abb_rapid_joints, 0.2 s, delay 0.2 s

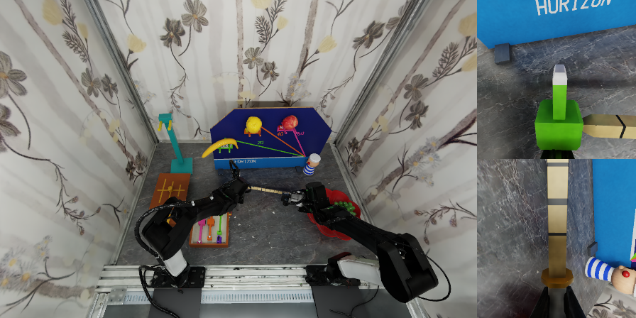R joints 18 72 30 -3 8 -69, 321 -222 87, 70 9 -71, 71 -14 69, 14. L joints -39 97 52 -7 -21 -24, 354 84 77, 67 -11 -73, -17 -99 -1, 7. Camera -119 86 912, 63 -2 -78, -1 -100 1
T_ROB_R: MoveAbsJ [18.4,71.6,29.8,-2.8,8.2,-69.0], vmax, fine, tool0;
T_ROB_R: g_MoveTo 13.5;
T_ROB_L: MoveAbsJ [-39.5,97.1,52.1,-6.6,-20.7,-24.3], vmax, fine, tool0;
T_ROB_L: g_MoveTo 7.2;

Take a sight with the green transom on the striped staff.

T_ROB_R: g_MoveTo 0.0;
T_ROB_L: MoveAbsJ [-41.2,98.3,53.3,-7.1,-21.6,-25.8], vmax, fine, tool0;
T_ROB_L: g_MoveTo 0.0;
